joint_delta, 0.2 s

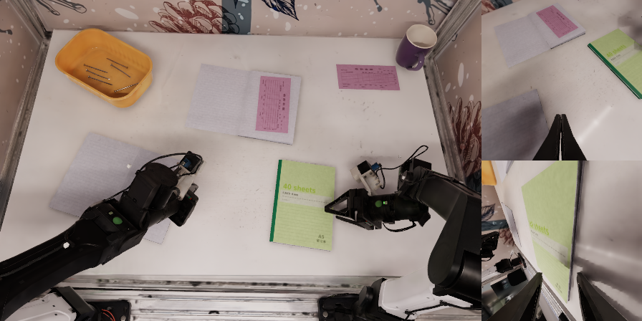R joints -21 95 41 -50 -45 -18, 220 -259 29, 10 73 -67, -12 -66 -74, 46. L joints -41 76 34 -3 0 0, 262 73 85, 52 -46 -72, -66 -75 0, 0. Camera -1 -3 854, 39 -4 -92, -2 -100 3

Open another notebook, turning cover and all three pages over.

R500496494517496508499
